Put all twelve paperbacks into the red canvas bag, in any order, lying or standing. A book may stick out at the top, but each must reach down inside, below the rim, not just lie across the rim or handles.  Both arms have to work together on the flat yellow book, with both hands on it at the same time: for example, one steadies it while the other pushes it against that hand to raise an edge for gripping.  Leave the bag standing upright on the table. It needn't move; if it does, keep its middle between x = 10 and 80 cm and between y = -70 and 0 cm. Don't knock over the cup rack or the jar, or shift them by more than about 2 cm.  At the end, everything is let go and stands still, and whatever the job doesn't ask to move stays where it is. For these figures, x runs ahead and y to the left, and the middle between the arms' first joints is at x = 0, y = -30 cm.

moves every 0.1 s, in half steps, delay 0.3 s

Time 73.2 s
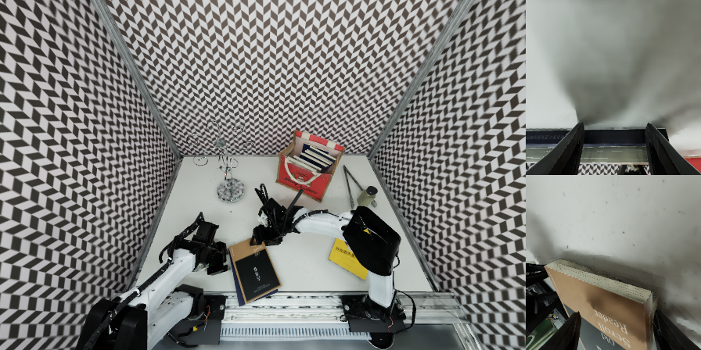C551 R491693315441578481577562515062 L461699301536593509478499598054

R421360476503486553500 L498504496
R416364473506484548500 L498506496
R417380464507480539500 L499504497
R416390457507476532500 L499504497
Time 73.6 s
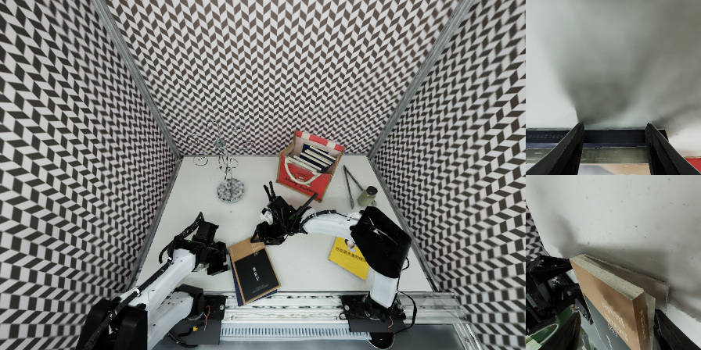C551 R491688315431570480570571507062 L461699301536593509477499597054

R416404457498464520500 L499504497
R424428464485454505500 L499504497
R427452486486458501500 L499504497
R438472498488466500500 L499504497
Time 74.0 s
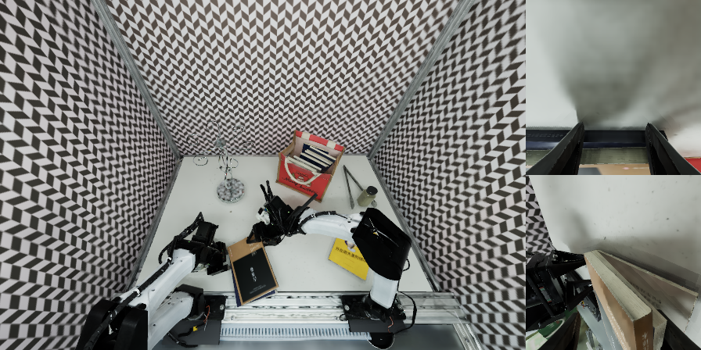C551 R486684313430567477567574509062 L461699301536593509477499597054

R466476491493478503500 L499504497
R479468485498484508500 L499504497
R484460484501490510500 L499504497
R483458485500492512500 L499504495
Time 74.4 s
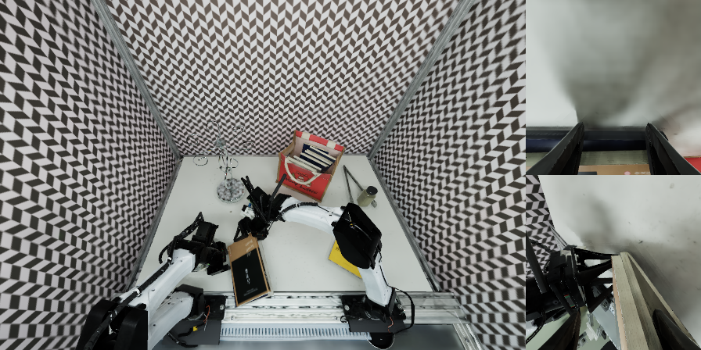C551 R475681314436567462567573515062 L461699301536593510477499597054

R479458488500494512500 L499504495
R479458488500494512500 L499504495
R480462490500494512500 L497504493
R485470493501496510500 L497504493
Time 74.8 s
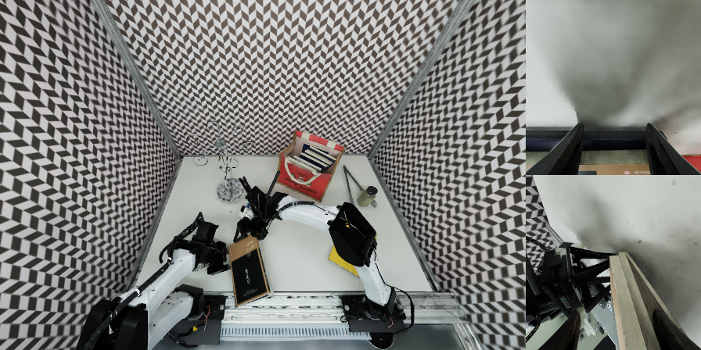C551 R475681313438567459568572516062 L461699301537592510478498598054

R490480497500498507500 L497504493
R492484498501498505500 L497504493
R492484498501498505500 L497504493
R492484498501498505500 L497504493
